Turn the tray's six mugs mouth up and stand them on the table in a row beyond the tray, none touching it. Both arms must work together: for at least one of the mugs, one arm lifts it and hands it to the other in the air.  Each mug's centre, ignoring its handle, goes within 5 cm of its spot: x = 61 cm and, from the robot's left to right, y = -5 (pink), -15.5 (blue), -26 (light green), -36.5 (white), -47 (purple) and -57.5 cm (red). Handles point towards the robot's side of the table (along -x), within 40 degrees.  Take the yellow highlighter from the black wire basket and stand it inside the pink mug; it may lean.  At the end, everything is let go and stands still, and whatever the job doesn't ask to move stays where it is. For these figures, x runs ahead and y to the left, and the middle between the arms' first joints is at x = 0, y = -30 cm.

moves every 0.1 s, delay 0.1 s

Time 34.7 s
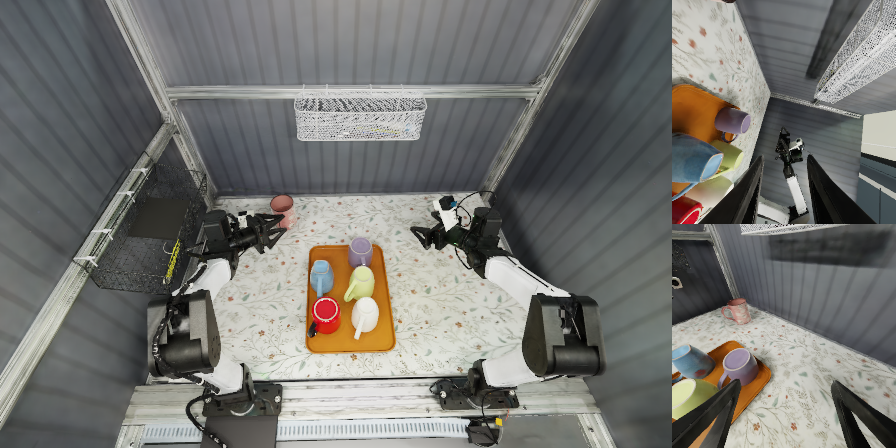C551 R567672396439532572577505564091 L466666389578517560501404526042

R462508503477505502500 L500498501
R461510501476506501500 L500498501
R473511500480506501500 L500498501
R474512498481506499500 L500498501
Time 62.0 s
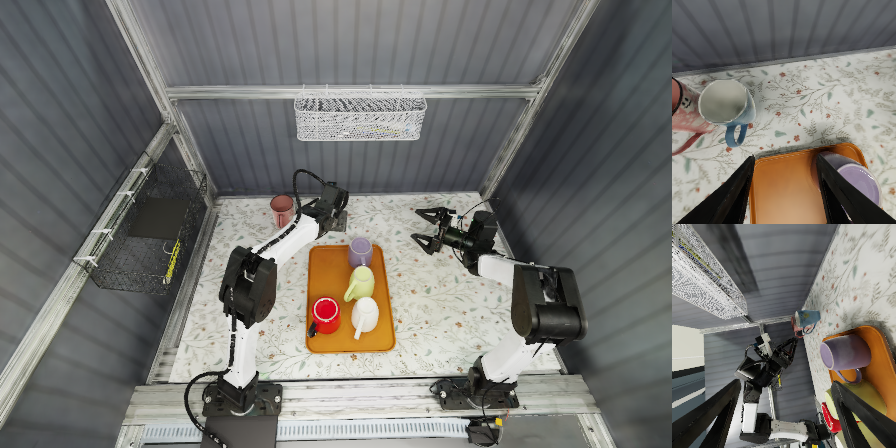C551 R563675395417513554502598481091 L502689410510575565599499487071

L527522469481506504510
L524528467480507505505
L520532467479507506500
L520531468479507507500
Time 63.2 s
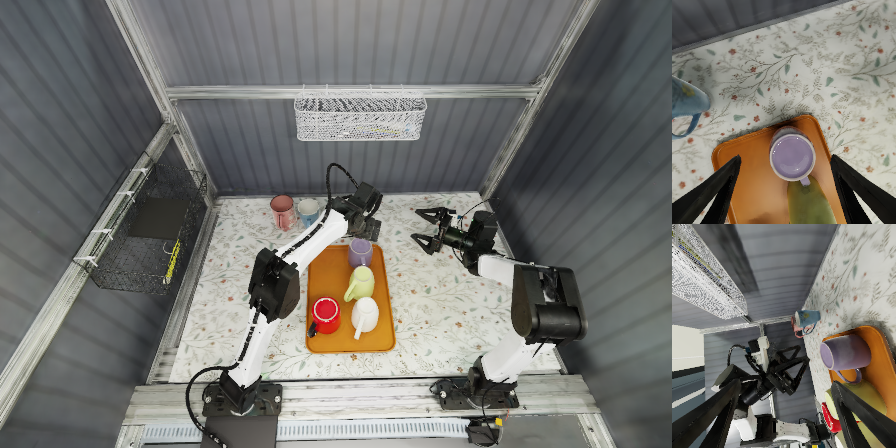C551 R563675395417513554502598481091 L524690399516587547595498470090

L503528479485505506500
L500528479486504506500
L497527481486504506500
L495526482487503506500
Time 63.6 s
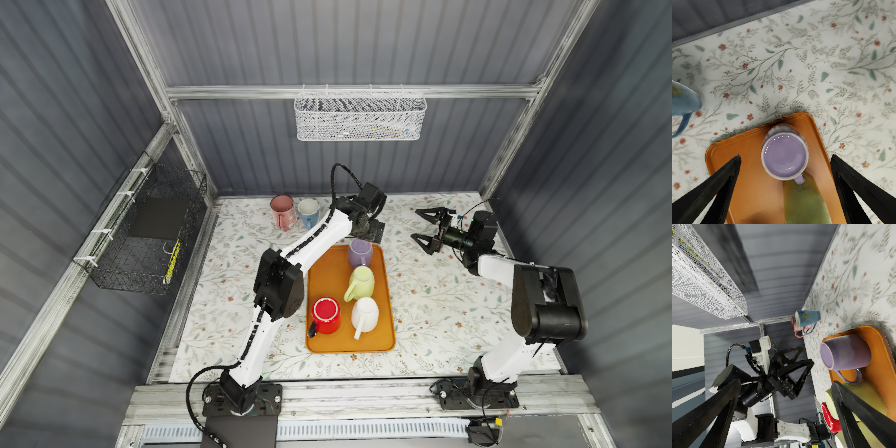C551 R563675395417513554502598481091 L526691398517588545595498468090

L495525483488502506500
L494525484488502506500
L494524484489502506500
L494522485490502505500
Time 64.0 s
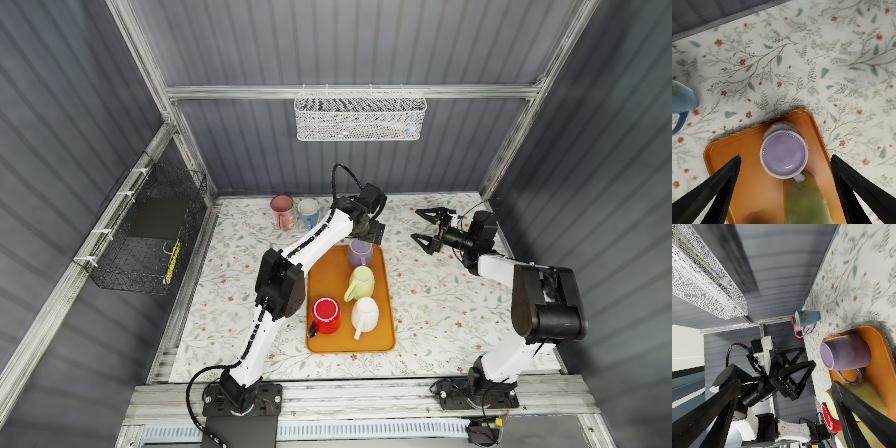C551 R563675395417513554502598481091 L526693397516590541594498467090

L494516487492501504500
L495509490494501503500
L496506493496500502500
L498504496
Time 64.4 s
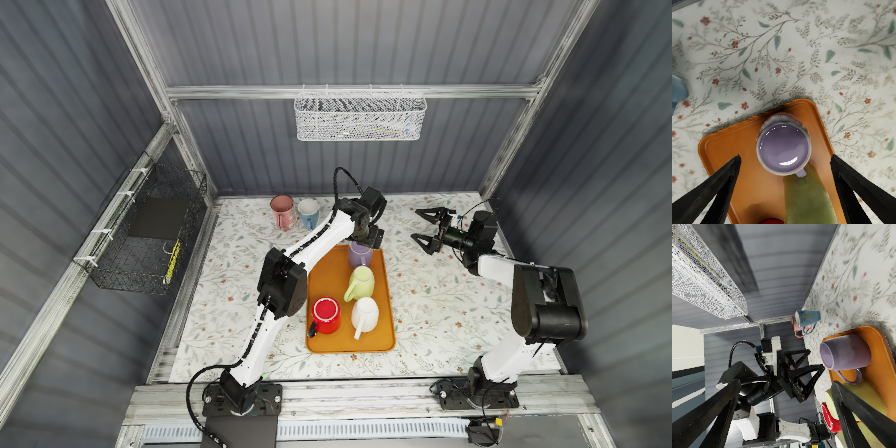C551 R563675395417513554502598481091 L525696394514592536594499466090

L499500500
hold
hold
L501498502
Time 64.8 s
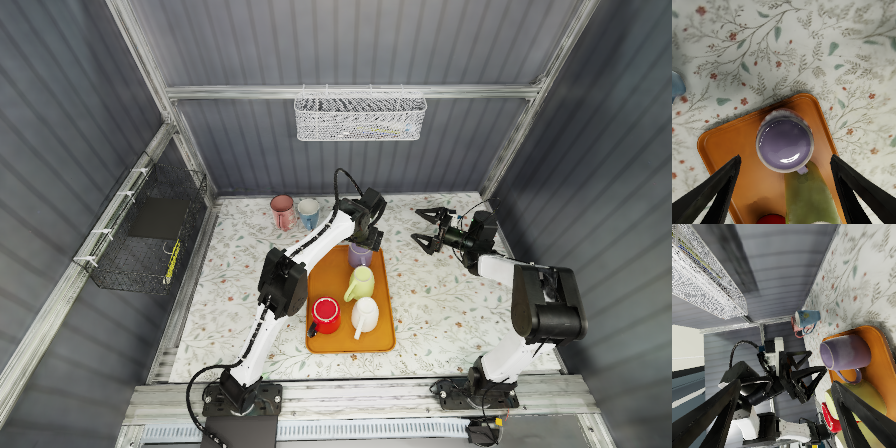C551 R563675395417513554502598481091 L525697393513593534594499466090

L501498502
L501499502
hold
hold
R493502503501500501460 L500502501
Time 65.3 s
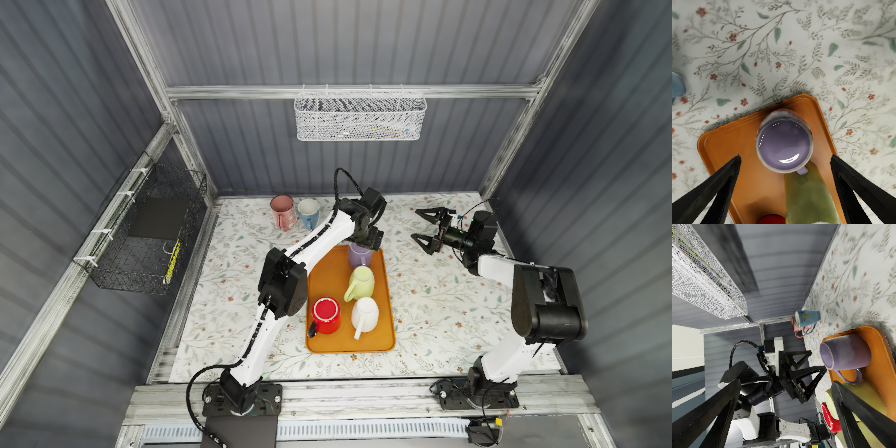C551 R563675395417513554502598481091 L525697393513593534594499466090

R486503507502500501460 L500505502
R475505513504500502479 L501514503
R464511518504499503500 L501522503
R473512516502500503500 L500522501
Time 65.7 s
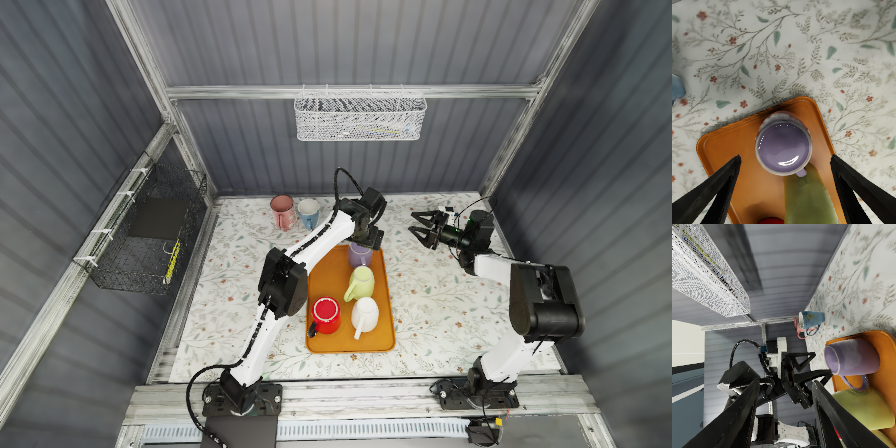C551 R559674396416510554502599486052 L525698394514593535594499466090

R484509513501501503500 L499527502
R492504511501502502500 L500529504
R494503509 L500534504
R495507506 L500537504
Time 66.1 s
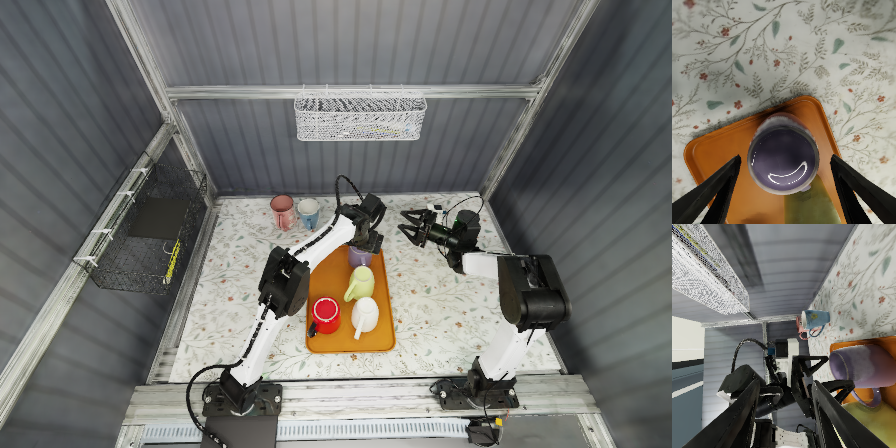C551 R553675399416506554500599489052 L526704394514593534594499466090

R496510503 L500533504
R496511502497501501500 L500528505
R497510502 L499519504
R499505501 L499512503
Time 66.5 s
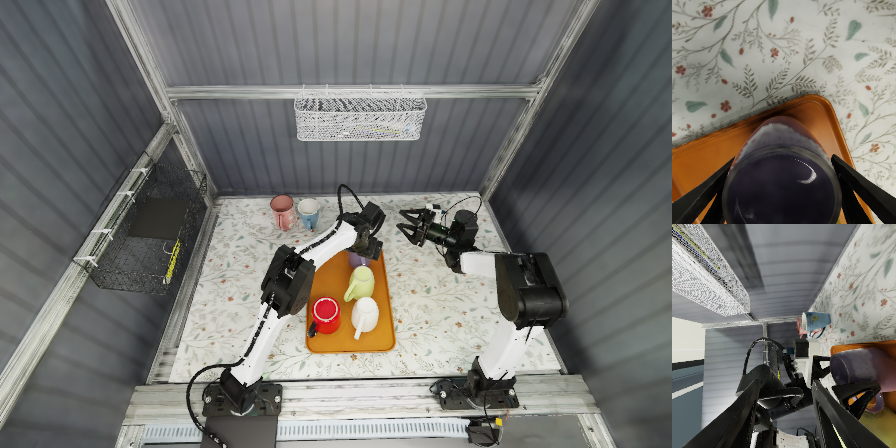C551 R552676400416506554500599488052 L526713395513593534594499466090

R500502500 L498509501
L498508500
R500502499 L497508500500500501460
R500502499 L497508500500500501460
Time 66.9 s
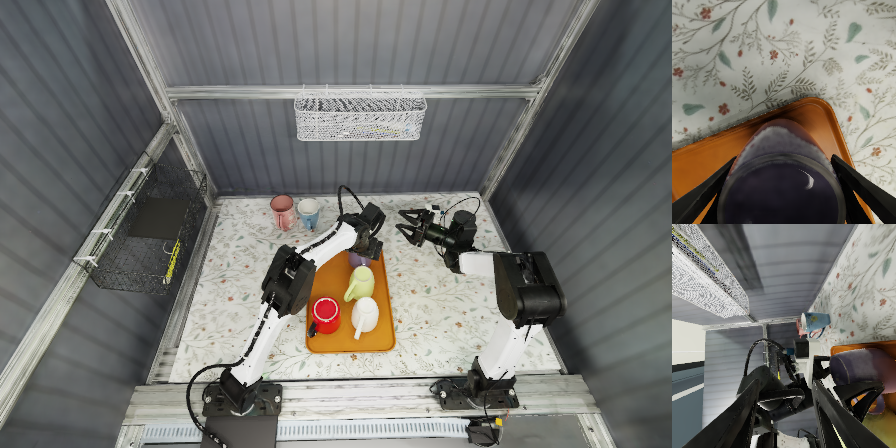C551 R552676401416506555499599488052 L526714396514593535594499466084

R500502499 L497509500500500501460
R500502499 L497509499500500501460
R500502499 L498508499500500501460
R500502499 L497508499
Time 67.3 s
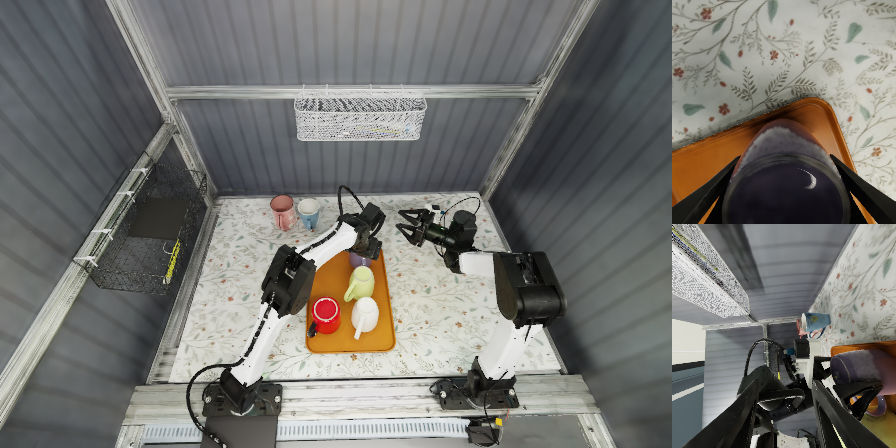C551 R552676401417506555499599488052 L526714395514593535594499466084

R500502499 L497508499
R500502499 L497506500500501501490
R500502499 L497503500500502501490
R500502499 L496490503500506501490
R500502499 L495477505500511501490
R500502499 L493463508500514501490
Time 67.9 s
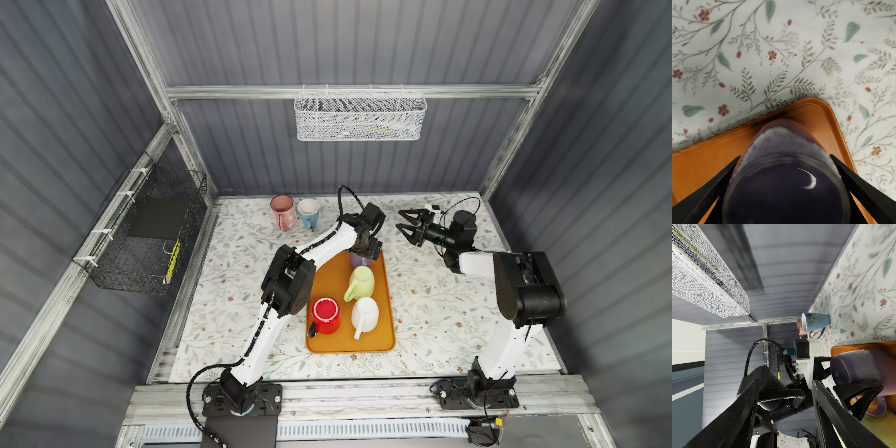C551 R552676401417506555499599488052 L527714395514593534593499463084

R500502499 L491449511501515500490
R500502499 L493446511503514498490
L496446509504510495490
L498451505504507492490
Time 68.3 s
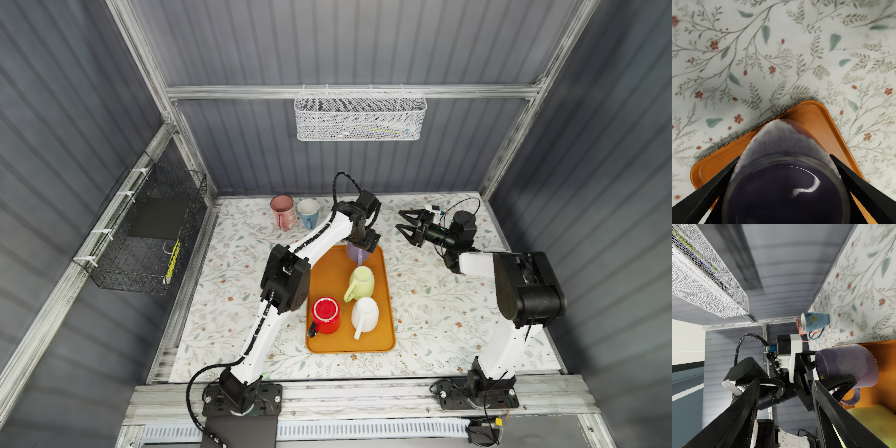C551 R552677401417506555499599487052 L525705399518593532588500452084

L502455507505501486490
L506454511508495480490
L510452517510491475490
L514445523513488471490
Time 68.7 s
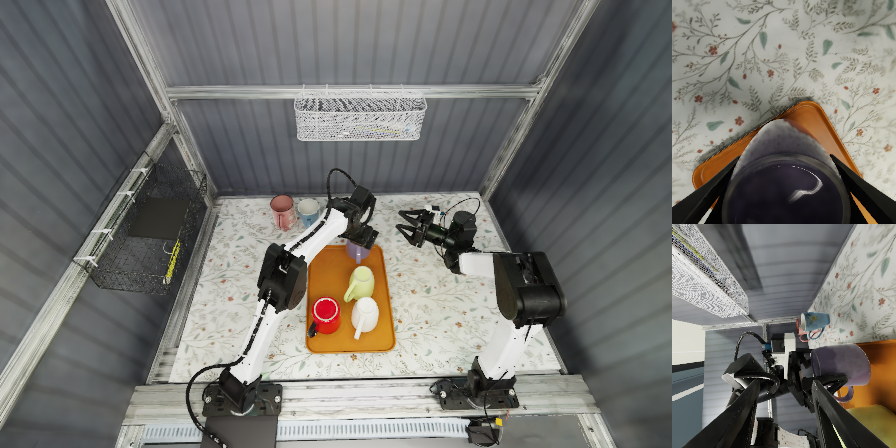C551 R552677401417506555499599487052 L524704399524592530587493452084

L519438531515486467490
L521436534517486465490
L521436535516487464490
L521435535516488463490
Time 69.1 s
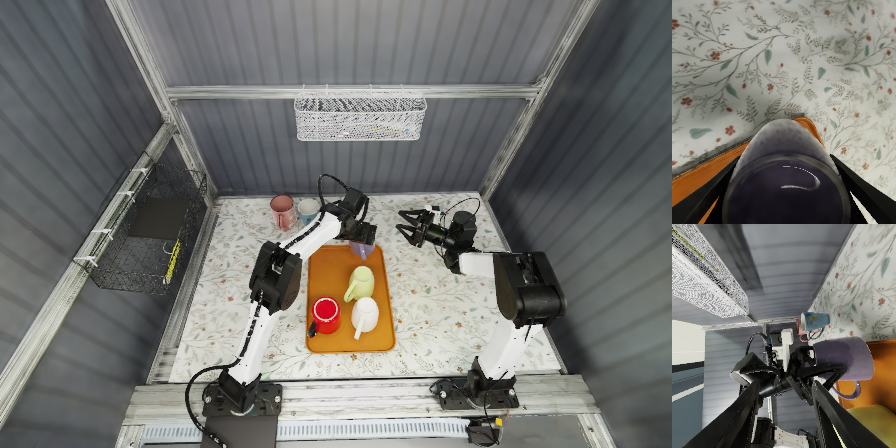C551 R552677401417506555499599487052 L526704404537585537590476463084

L518435529515492470490
L518431528516493469490
L515430523516496475490
L516429524516495472490
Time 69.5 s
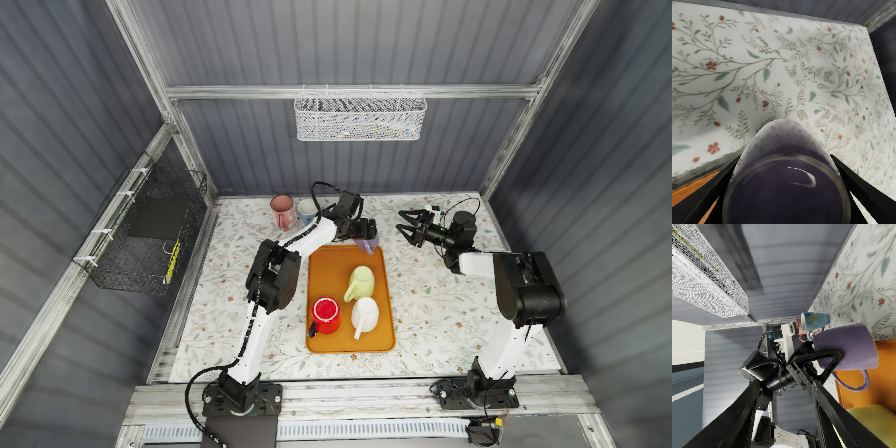C551 R552677401417506555499599487052 L529704409549576543587460472084

L513430521515497476490
L510431518515498480490
L511429520515497476490
L513428523516496471490
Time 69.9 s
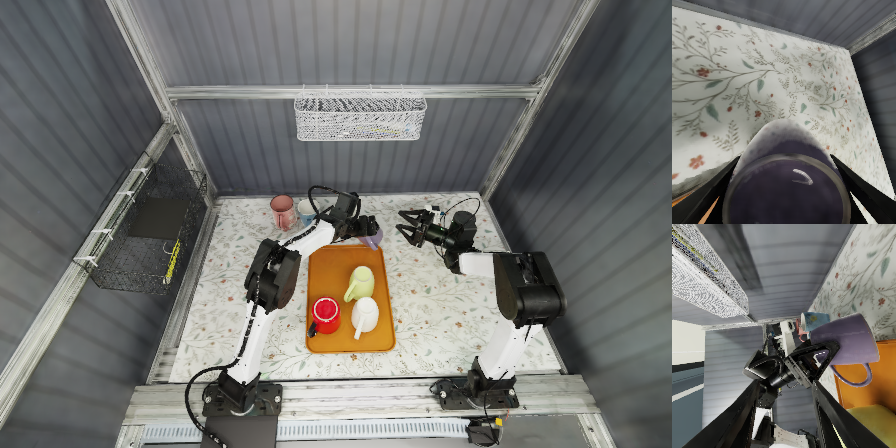C551 R552677401417506555499599487052 L532703412556568548582449476084

L511430520515497474490
L509430517515499479490
L508430514515500484490
L510430516515500478490
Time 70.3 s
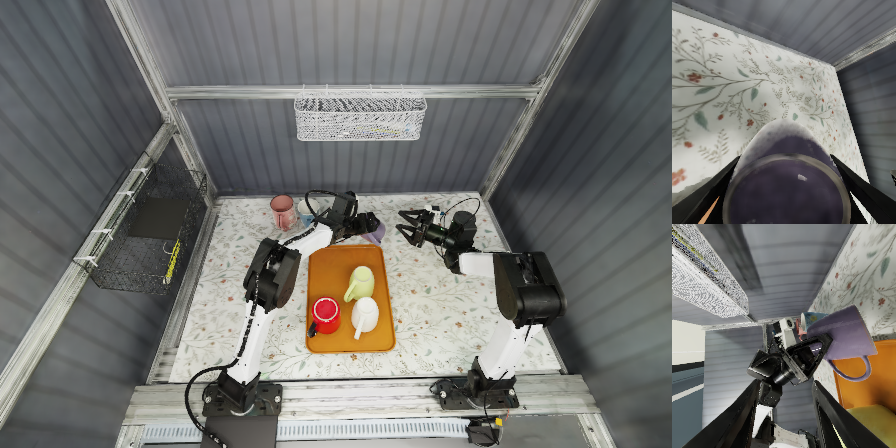C551 R552677401417506555499599487052 L533701415562560551577439479084

L511431518515499472490
L511429520516500466490
L511429520516500463490
L512429519516502462490
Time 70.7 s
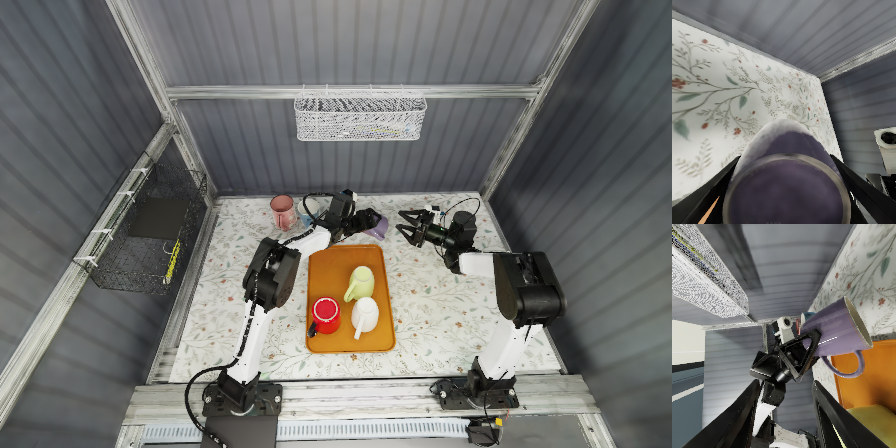C551 R552677401417506555499599487052 L535697417569548554566428480084

L513433516516504463490
L511442510514505471490
L509444505514506472490
L507442502514507470490
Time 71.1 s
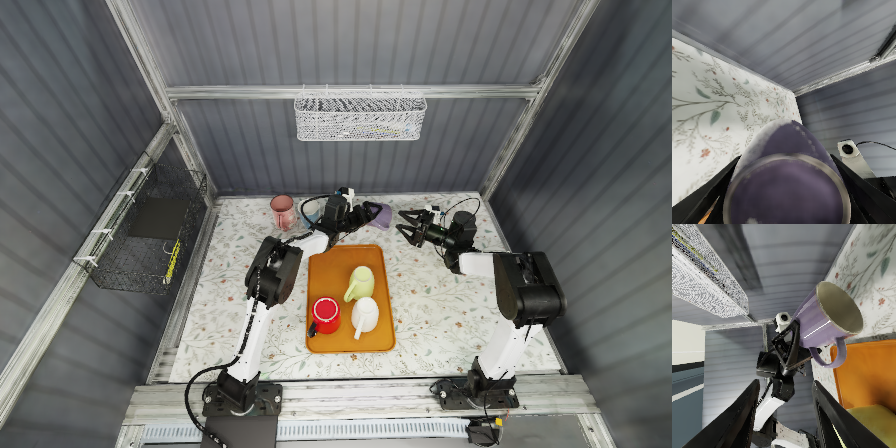C551 R552677401417506555499599487052 L538692421578527556546414478084

L505442502515506474490
L504444500514507474490
L503444497514508473490
L502445496515508476490
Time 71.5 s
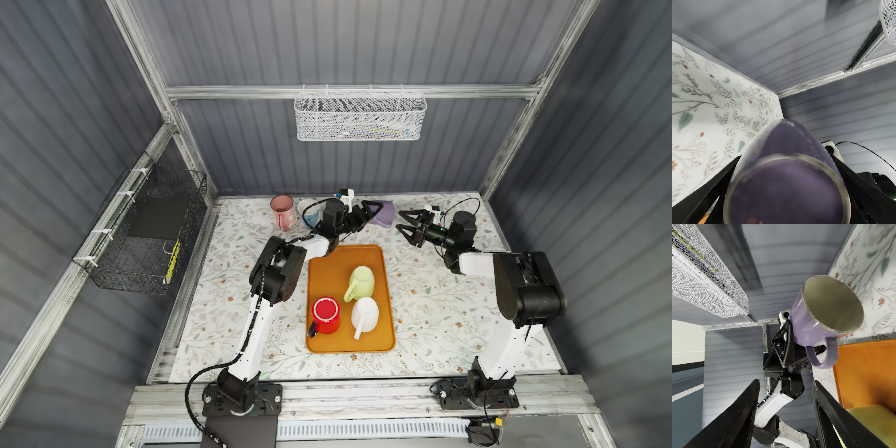C551 R552677401417506555499599487052 L540690422584512553528407477084

L500446496515507480490
L498445497515505485490
L497442498516503487490
L497443499516502489490
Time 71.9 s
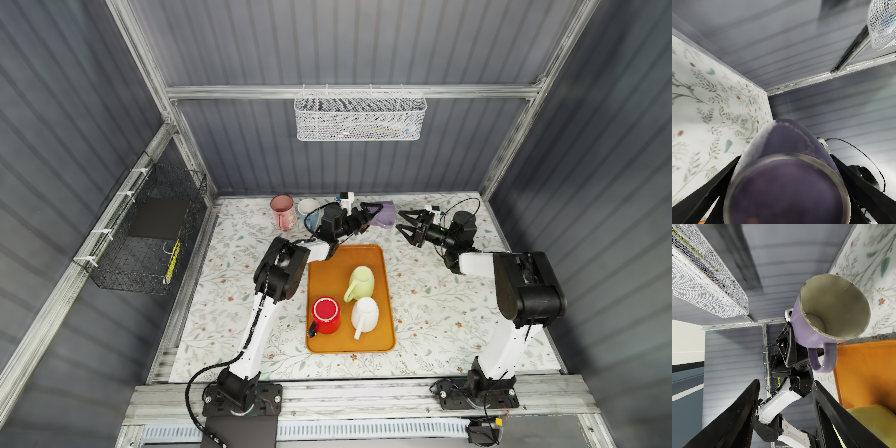C551 R552677401417506555499599487052 L541691421587502549515404477084

L497446500515501491490
L497449500515501492490
L496452501514500493490
L497456501513500493490
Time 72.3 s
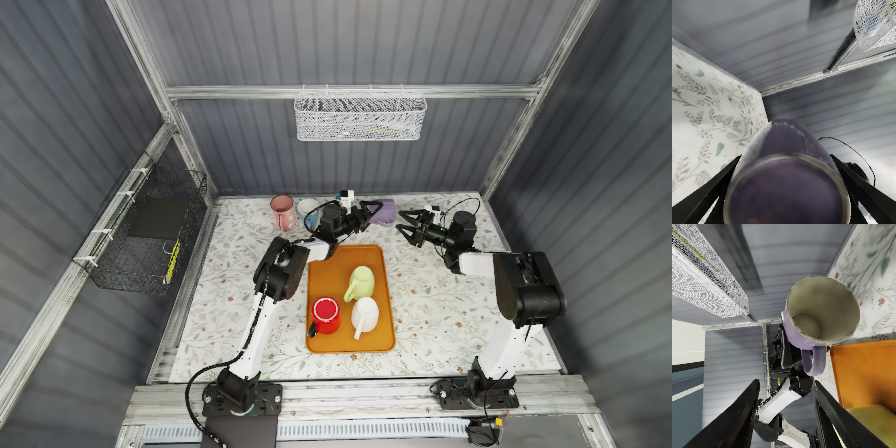C551 R552677401417506555499599487052 L541687421588497548512404474084

L498462500510500494490
L499471499507500496490
L500481498504500498490
L500487498
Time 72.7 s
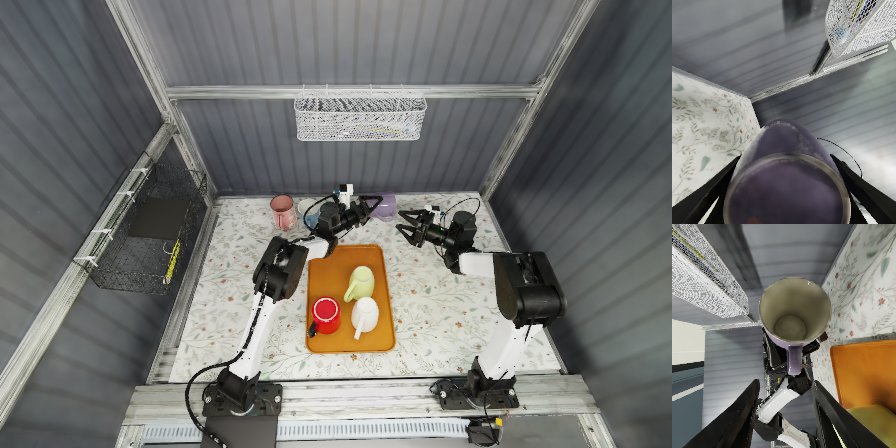C551 R552677401417506555499599487052 L540680421587489548507406466084

L500489499
L500492499
L500497499
L500502500
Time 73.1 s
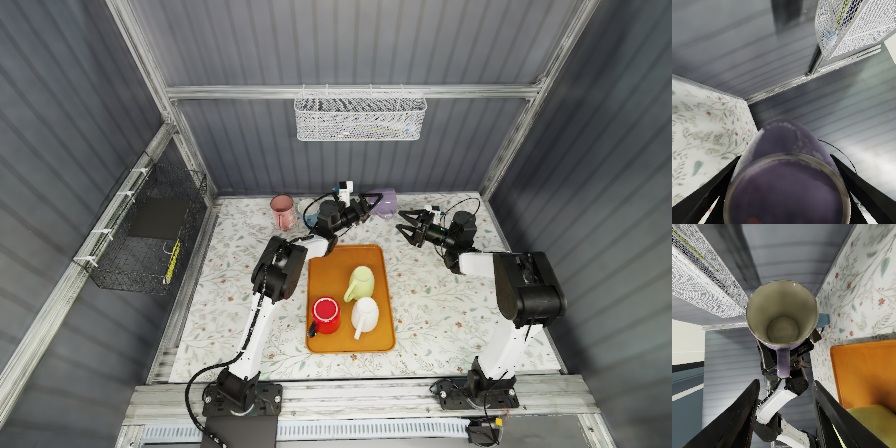C551 R552677401417506555499599487052 L540676421587487547506407464084

L501505500
L501506500
L501506500
L501506500
L501506500
L501506500
L501506500
L501506500
R499499500500500501485 L501506500
R497499501501501503485 L500505500
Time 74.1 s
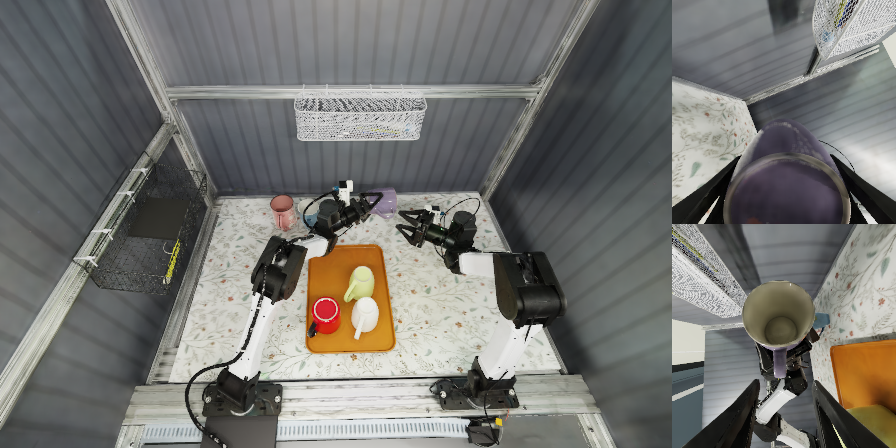C551 R552677401416506555499599487048 L540676421587487547506407463084

R492497503501503507493 L500505500
R489495505502504510500 L500505500
R487492508502504510500 L500504500
R489488510503504509500 L500504500
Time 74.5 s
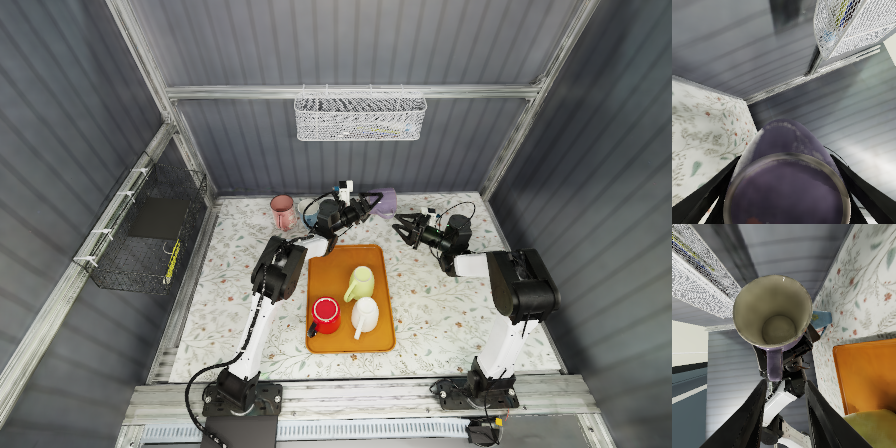C551 R549679401417503555495599486037 L540676421587487547506407464084

R492485511503504507500 L500504500
R492485510503504506500 L500503500
R493484510504503505500 L502503498
R492484510504502504500 L503503498
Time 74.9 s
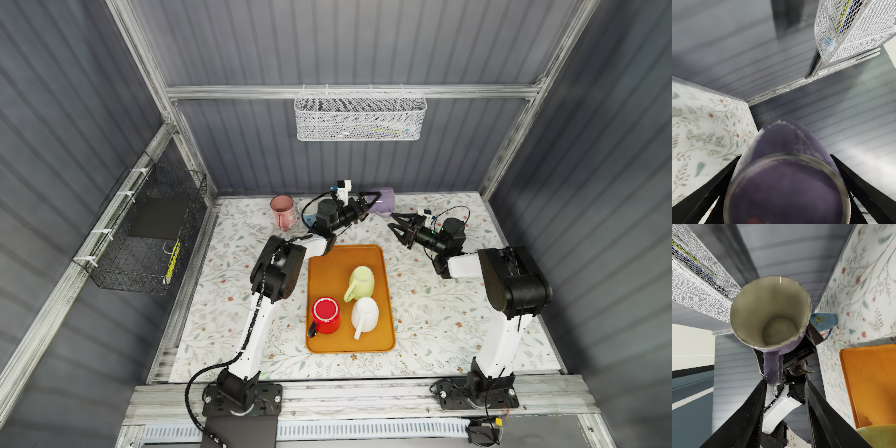C551 R547679402419499558489598486037 L539676422586488549507407464084

R490484510504501503500 L504503497
R489485510504500503500 L505503496
R489485509503500502500 L506503495
R490485507503499502500 L508503493500503501490
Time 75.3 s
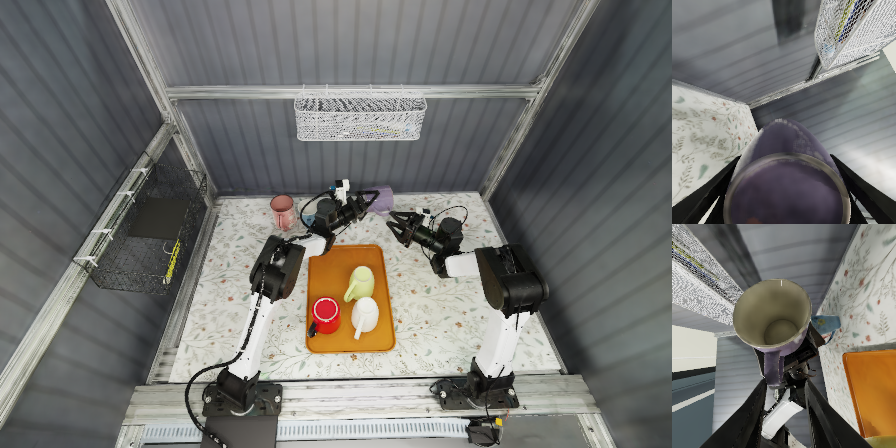C551 R545679404420498560488598487037 L537676424585488551508407465084

R492485506503499502500 L509503492500504501490
R492485505503499502500 L509503492500504501490
R492485505503499502500 L508503492500504501490
R492485505503499502500 L508503492500504501490
R492485505503499502500 L508503492500503501490
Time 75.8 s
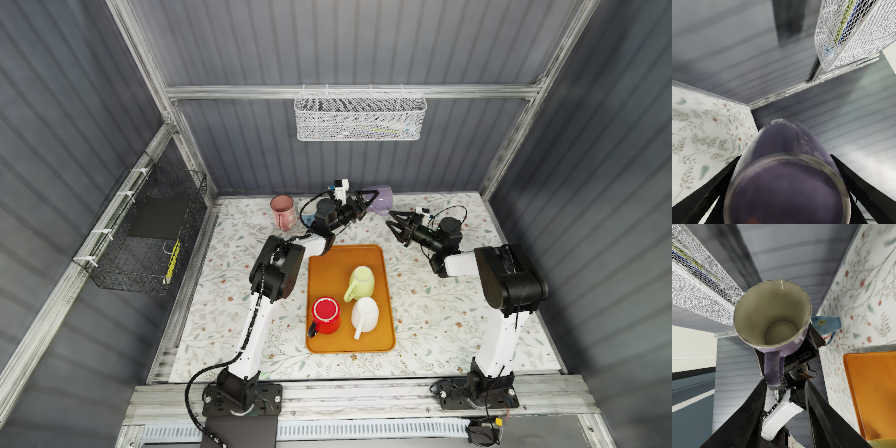C551 R545679405420498560488598487037 L537676424585487552508407465084

R492486504503499502500 L508503492501504501490
R493486504504499502500 L508503492501504501490
R493486504504499502500 L509503492500504501490
R493486503504499502500 L509503491500504501490
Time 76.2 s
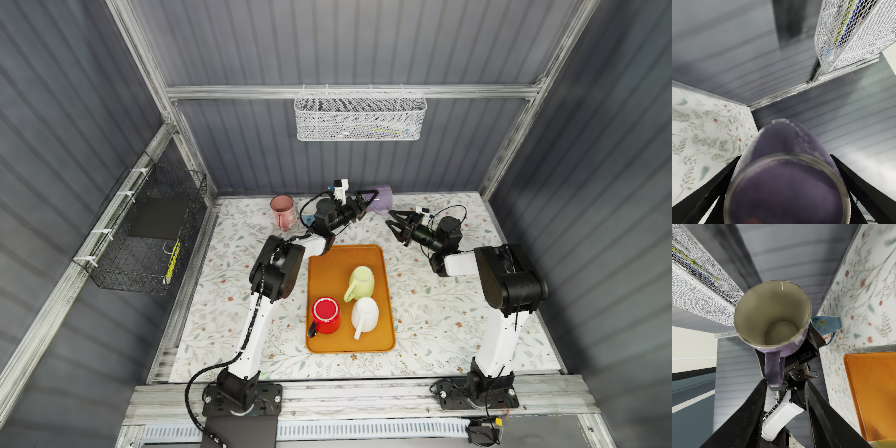C551 R545679405420498560488598486037 L537676424584487552508407465084

R493486503504499502500 L509503491501504501490
R493486503504499502500 L509503491501505501490
R493486503504499502500 L509503491501505501490
R493486503504499502500 L509503491501505501490
R493486503504499502500 L509503491501505501490
R493486503504499502500 L509503491501505501490
R496486500504499502510 L509503491501505501490
R500487498504499502510 L509503491500505501490
R504487495504499501505 L508503492500504501490
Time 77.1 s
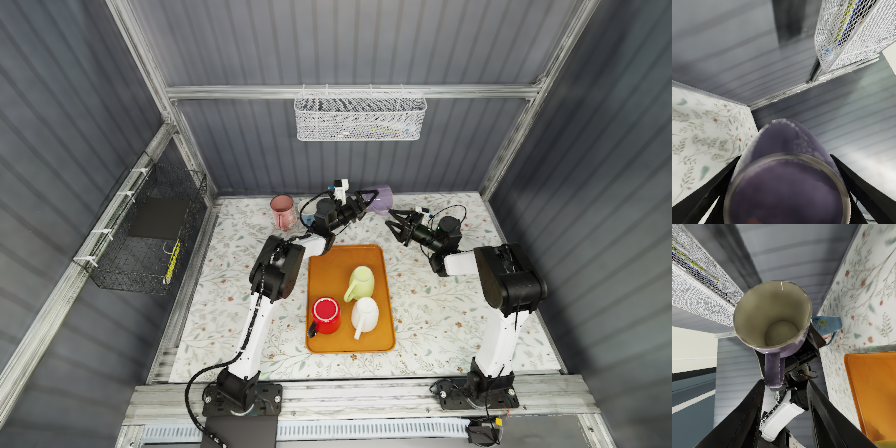C551 R545679405420498559488598486044 L539676423586488549507407464084

R510488494504500501500 L496502504
R513491494 L480501517500493499490
R514492493 L479500518500492499490
R516490493 L481500518500492499490
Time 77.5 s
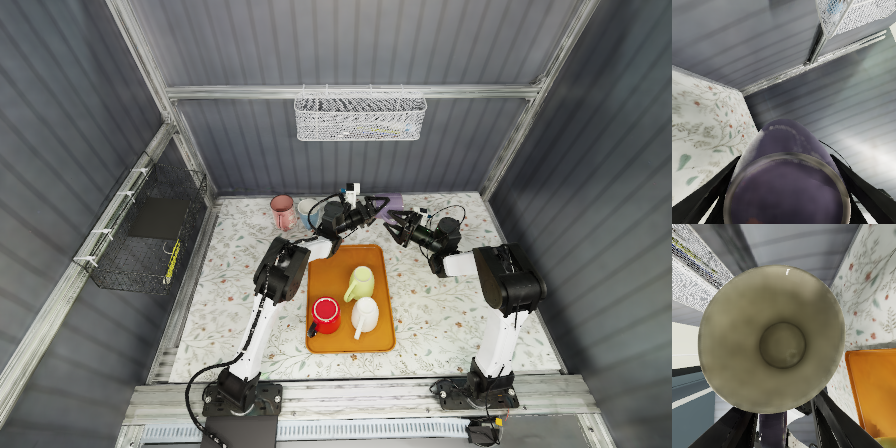C551 R544679403418498558488598487047 L545677417590489541505407463084

R514486494503501501500 L484500515500493499490
R514484493504501501500 L491500510500494499490
R513483491504500501500 L497500504500497499490
R512485492504500501500
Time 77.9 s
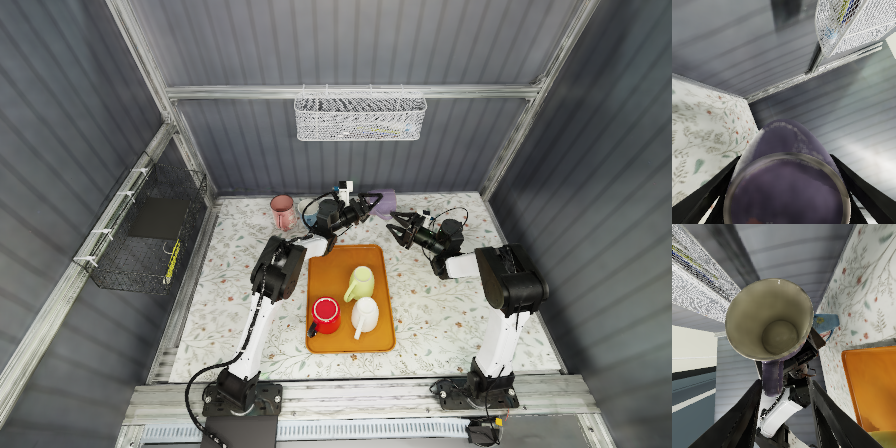C551 R546680403419498559488598486047 L540676421588488546507407464084

R510485494504500501500 L503500499
R508485495504500501500 L503501499
R507485495504500501500 L502501499
R507485495504500501500
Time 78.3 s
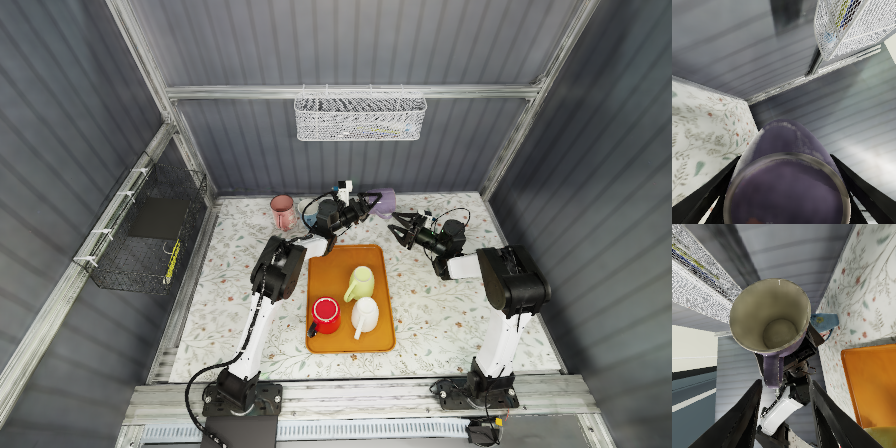C551 R547680402419498559488598486047 L539676421587488548507407463084

R507485495504500501500
R506487496504500501500
R504491498503500501500
R502498499
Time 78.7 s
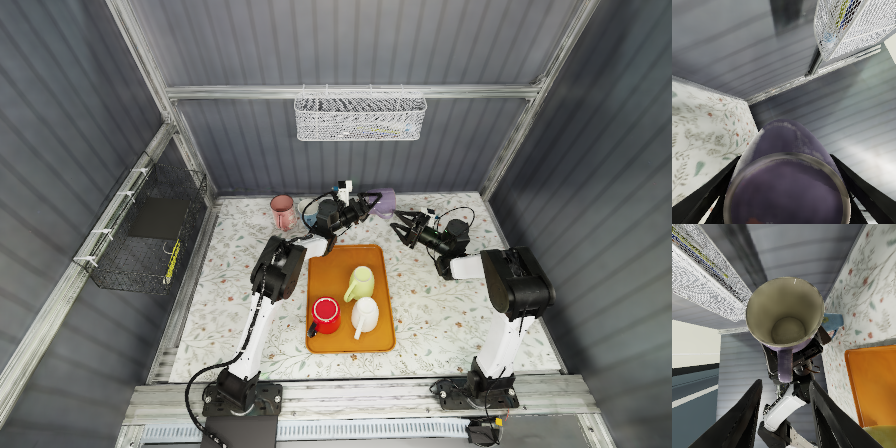C551 R549676401419496559487599489047 L539676421587488548507407463084

hold
R500502500
R500502501
R500502501
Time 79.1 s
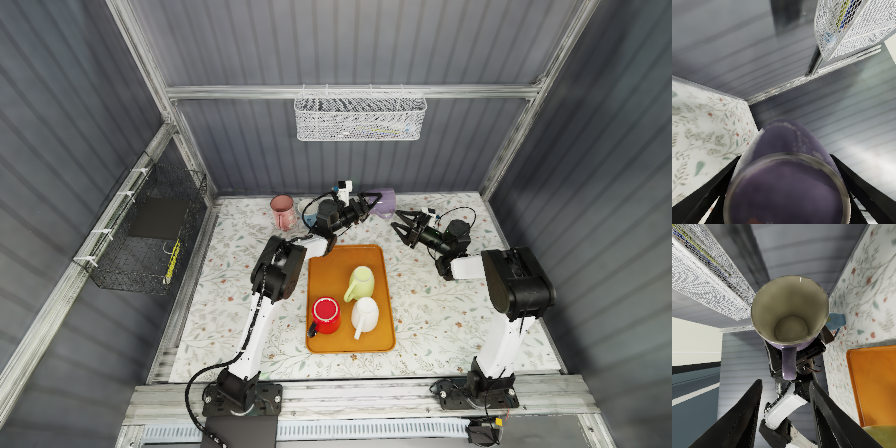C551 R549675401419495558486599490047 L539677422587488548507407464084

hold
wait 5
R499503503500500496500
R497504505501500493500
R493504509501499490500
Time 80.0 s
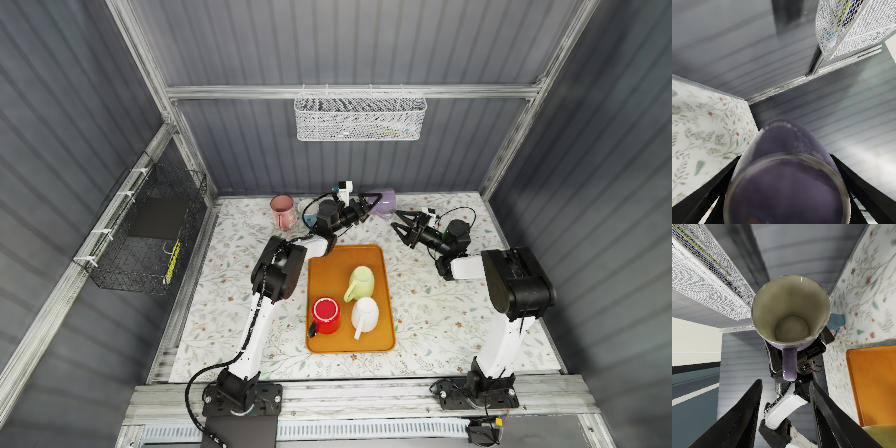C551 R549676401419496559487599489047 L540677421587488547507407464084

R490500511502499490500
R489496512503499491500
R490496508503499493500
R489496506502499495500
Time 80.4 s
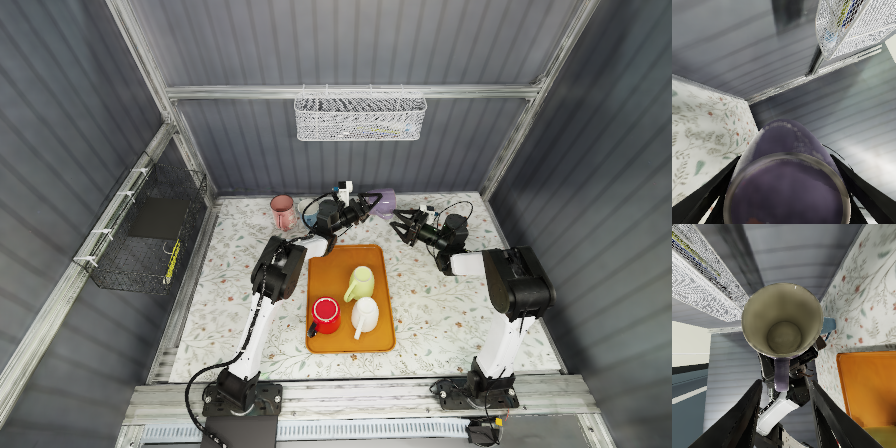C551 R548678404418503558496599490047 L540677421587488547507407464084

R489496507502499496500
R488495508502500497500
R488495509502500498500
R489498508
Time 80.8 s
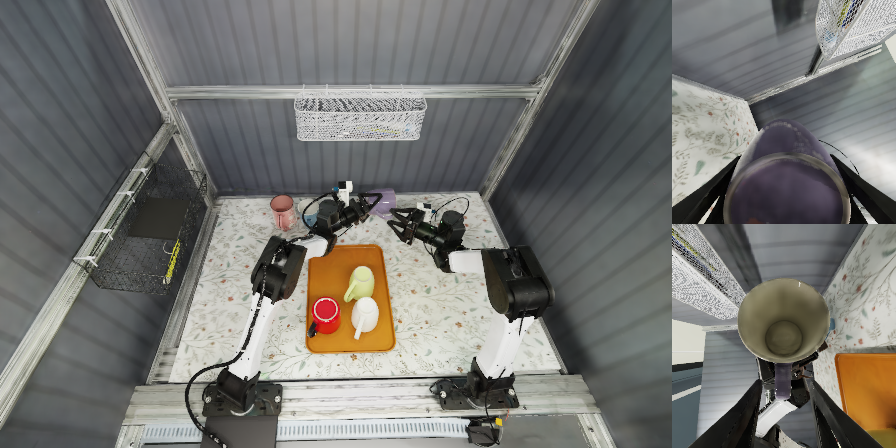C551 R545677405418503557498600491047 L540677421587488547507407464084

R492500507
R495502507
R496503506
R496503506
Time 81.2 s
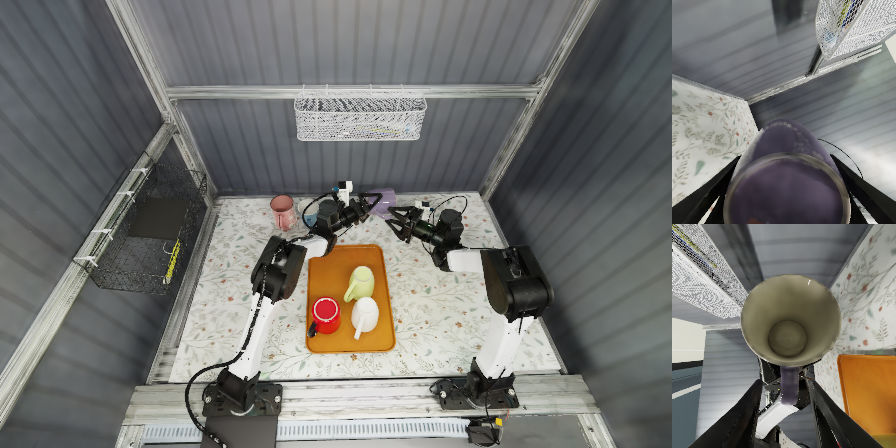C551 R544676405418503557498600492047 L540677421587488547507407464084

R496503505
R497504503
R499503501
hold
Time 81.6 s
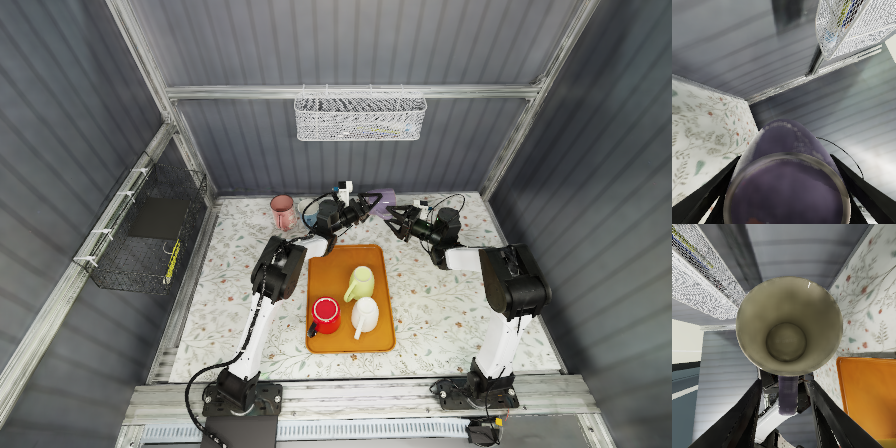C551 R543677406418504557499600491047 L540677421587488547507407464084

hold
hold
hold
R500499500501500500460
R500499500501500500460
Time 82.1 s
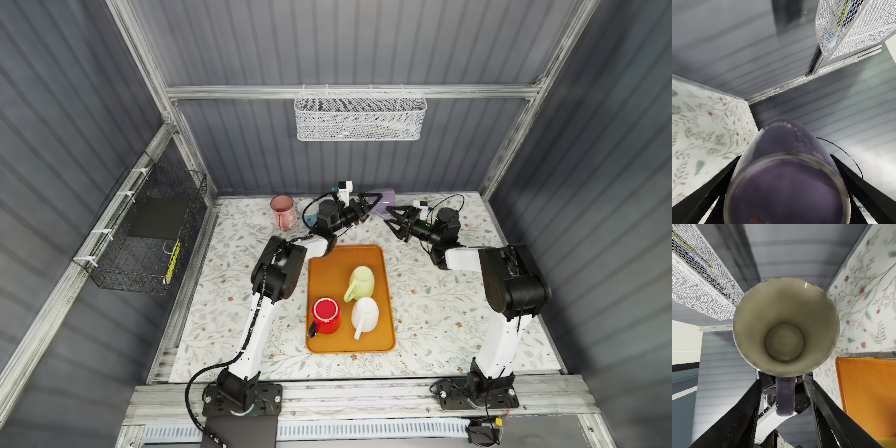C551 R543677406418505557499600491036 L540677421587488547507407464084

R500499500501500500476
R500500500501500499487
R500500500502500499487
R500500500502500499487
L500500500499500500514
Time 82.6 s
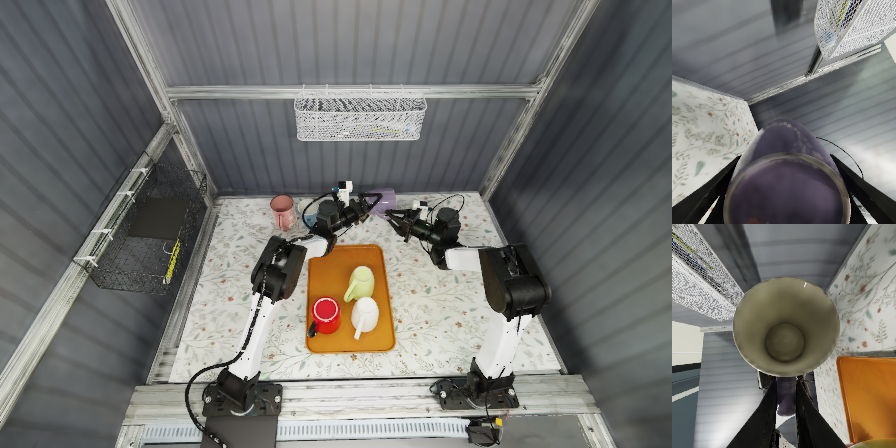C551 R543677406418504557499600490014 L540677421587488547507407463084

L500500500499500500507
R500499500 L497502499499500500507
R501495500 L495503498
R505491502 L485506495499499501500
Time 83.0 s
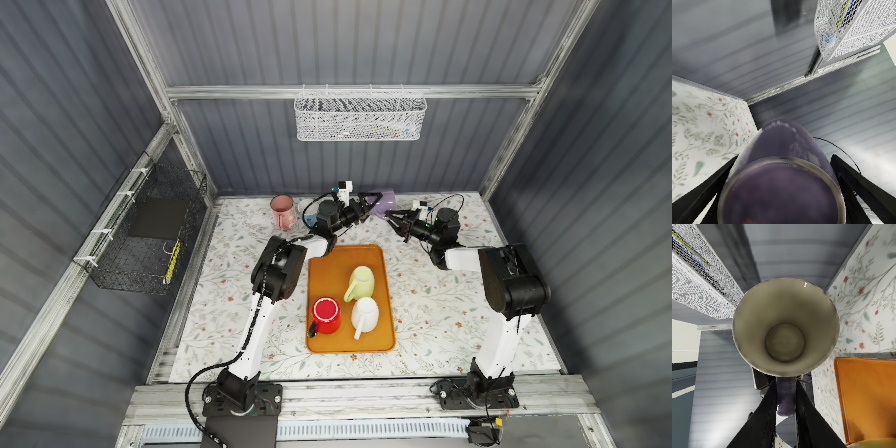C551 R543678406418505557501600492014 L540676421587487548506407464090

R509487504 L475508492498499502500
R514485508501502499490 L472511488496498507500
R518479512505504497490 L469507490495496512500
R520480516510508492490 L475505490495494518500
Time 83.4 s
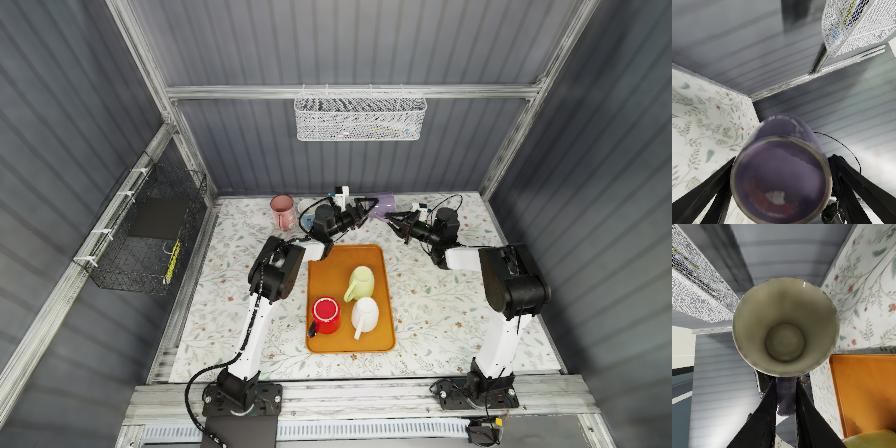C551 R544680407418510557503599487014 L536681419587491548509406467090

R519485519512511487490 L482511488493493523500
R518492519511513482490 L487520484491494527500
R517491519512513479490 L488535482487494531500
R516488519514512477490 L490549476484496533500
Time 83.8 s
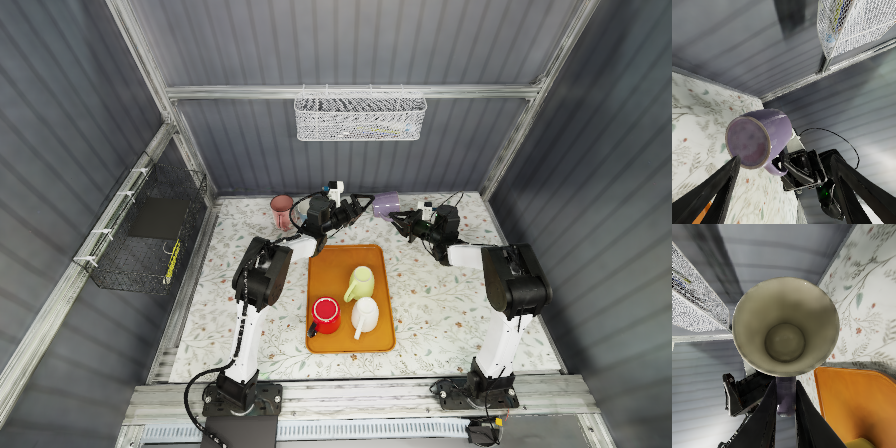C551 R549686411426521564517598487014 L531674416585503553524409467090

R516485519514511476490 L491556470482497535500
R513483517514508475490 L490556463482499536500
R510481516514506475490 L488552460483500536500
R509481515513505474490 L487546456484502536500
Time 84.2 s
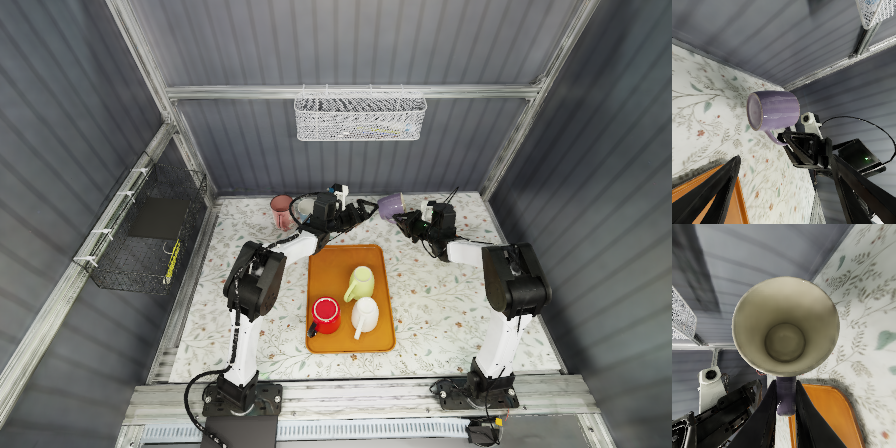C551 R554693415440537571541590488014 L532681410579530553548416476090

R509482514511504474490 L486540455485504536500
R509483514510503474490 L485532453486506535500
R510485514509502474490 L484525452487507534500
R509488513508501474490 L482520450487508534500
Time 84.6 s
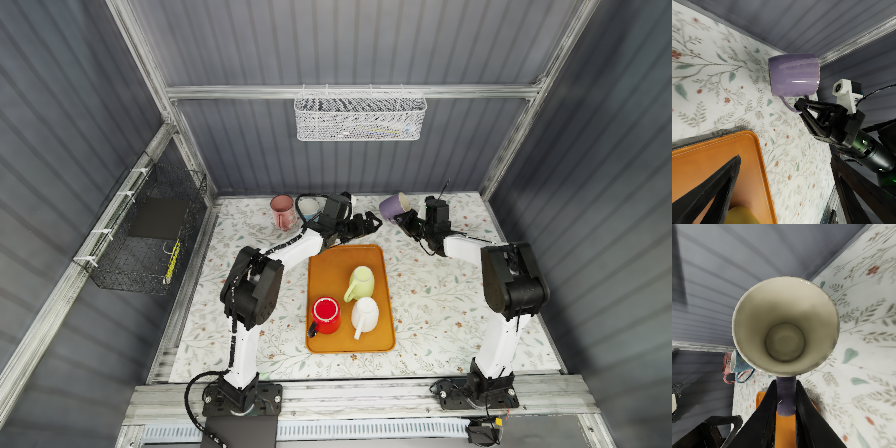C551 R557697418454550573565575489014 L532687399569556546569430481090

R509492513506501474490 L481518448488509535500
R508496512504500474490 L478517446488510535500
R508499512503499475490 L475517444487511535500
R507500511502498475490 L473516444487512535500
